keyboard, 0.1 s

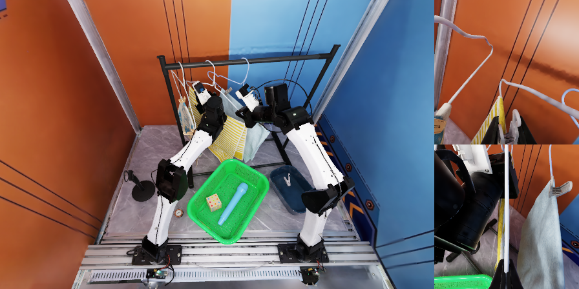R 87 475 565, -65 46 60, 64 -8 76, 3. L -87 464 698, -54 -14 83, 81 -35 47, 20. Camera 877, 0 77 64, 100 0 0

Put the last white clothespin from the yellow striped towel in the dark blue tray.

R> x3 L> x16
